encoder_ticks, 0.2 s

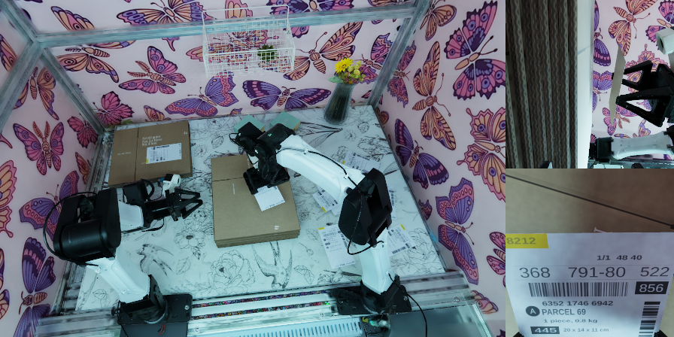R joints 42 120 110 -75 0 21, 313 -20 138, 6 7 -100, 36 -93 -4, 76. L joints 12 106 31 24 85 -39, 299 192 97, 25 -97 -6, 2 -6 100, 49. Camera -82 12 876, 53 0 -85, -4 -100 -3
2530,3411,3304,1189,2051,2291,76,2181,3250,2400,2320,3015,1599,49

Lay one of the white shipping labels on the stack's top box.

2549,3540,3483,1093,2057,2433,73,2181,3250,2400,2320,3015,1599,48
